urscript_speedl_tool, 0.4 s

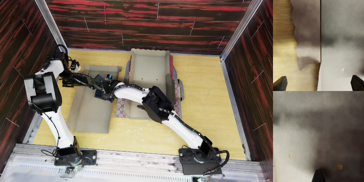R -220 873 529, -41 83 38, 88 47 -7, 0. L -351 830 576, 19 97 18, 98 -18 -6, 89. Camera 889, -1 84 54, 100 1 0

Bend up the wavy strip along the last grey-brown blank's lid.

speedl(in_tool([0.000, 0.000, 0.000, 0.00, 0.00, 0.00]), a=5) # right
rq_move(255) # right
speedl(in_tool([0.039, 0.000, 0.042, 0.00, 0.00, 0.00]), a=5) # left
rq_move(1) # left
